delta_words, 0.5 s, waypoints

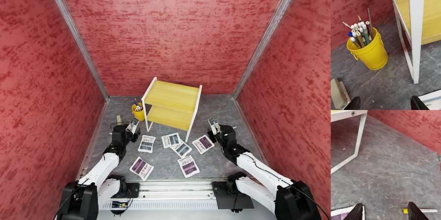R 293 718 445, -6 47 88, 88 -39 27, 50. L -198 715 451, 21 44 88, 88 31 -36, 56. Camera 863, -1 77 64, 100 1 0

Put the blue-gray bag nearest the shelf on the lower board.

R left 32 up 16 near 121 tipnear 2 ccw 14 tipright 27 close 15 L right 94 down 2 near 71 tipaway 1 cw 17 tipleft 34 close 21
